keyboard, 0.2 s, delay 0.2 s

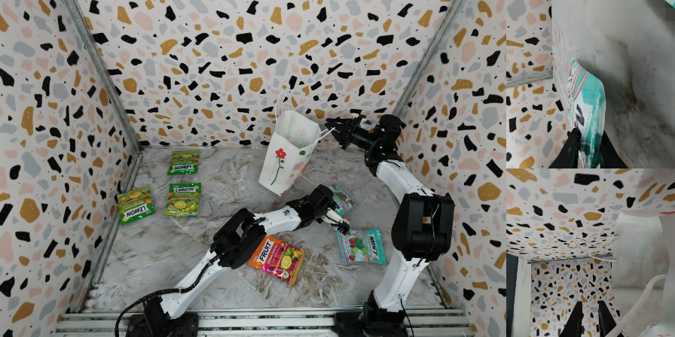R 267 556 673, -77 1 63, -6 99 -9, 17. L 321 840 529, 69 53 50, -42 85 -31, 18. Camera 895, 1 76 64, 100 -2 0

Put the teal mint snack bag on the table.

R> r1 z40 L> d1
